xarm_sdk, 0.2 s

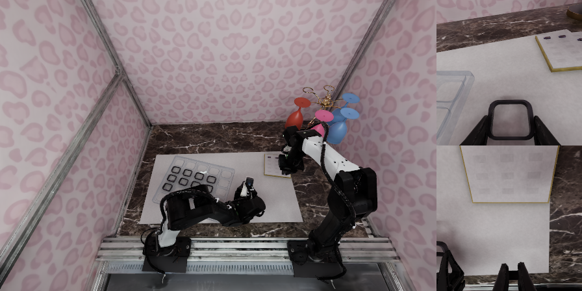R 308 -221 120, -4 9 -100, -13 -99 -8, 12. L 263 -47 49, 90 -16 -41, -20 -98 -5, 47. Camera -117 36 887, 60 6 -79, 4 -100 -5
right.set_servo_cartesian([308.0, -220.7, 119.6, -175.4, 2.9, -7.4])
right.set_gripper_position(112)
left.set_servo_cartesian([262.9, -46.9, 49.0, -173.0, -65.5, -18.0])
left.set_gripper_position(428)

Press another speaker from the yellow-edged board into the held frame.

right.set_servo_cartesian([311.9, -208.1, 122.5, -175.1, 3.0, -7.5])
right.set_gripper_position(0)
left.set_servo_cartesian([293.8, -50.0, 80.0, -166.4, -74.0, -23.5])
left.set_gripper_position(34)
